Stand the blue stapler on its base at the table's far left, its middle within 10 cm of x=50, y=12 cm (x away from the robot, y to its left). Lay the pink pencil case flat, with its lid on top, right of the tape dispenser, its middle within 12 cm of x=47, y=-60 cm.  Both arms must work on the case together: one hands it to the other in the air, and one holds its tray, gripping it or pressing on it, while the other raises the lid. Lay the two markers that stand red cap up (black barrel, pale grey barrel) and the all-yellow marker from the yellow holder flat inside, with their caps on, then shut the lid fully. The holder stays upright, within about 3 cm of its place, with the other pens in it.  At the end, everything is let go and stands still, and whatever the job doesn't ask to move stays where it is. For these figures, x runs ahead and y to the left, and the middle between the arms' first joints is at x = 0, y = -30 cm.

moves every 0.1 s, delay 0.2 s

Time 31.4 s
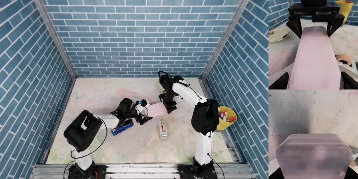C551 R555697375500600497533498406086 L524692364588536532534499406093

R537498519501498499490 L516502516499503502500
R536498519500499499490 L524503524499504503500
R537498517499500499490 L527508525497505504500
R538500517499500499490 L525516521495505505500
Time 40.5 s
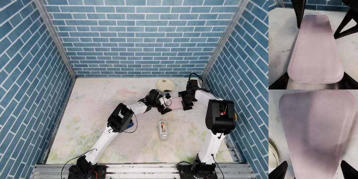C551 R589714397492593536520536409093 L567719393587544520523499403093

R500502498
R500502498
R500502498
R500502498
R500502498
R500501499
R500502499
R500501499
R500501499
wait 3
L500500500500500500495
L500500500500500500495
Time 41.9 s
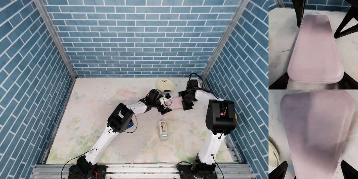C551 R589714396492593535520536409093 L567719393587544520523499403093

L500500500500500500494
L500500500500500500494
L500500500500500500494
L500500500500500500494
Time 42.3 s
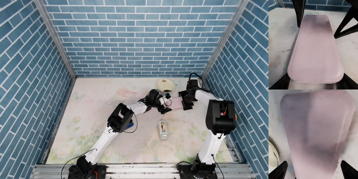C551 R589714396492593535520536409093 L567719393587544520523499403087

L500500500500500500494
L500500500500500500495
L500500500500500500495
L500500500500500500507
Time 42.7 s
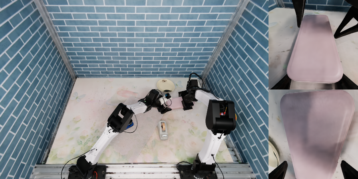C551 R589714396492593535520536409093 L567719393587544520523499403083

hold
hold
hold
hold
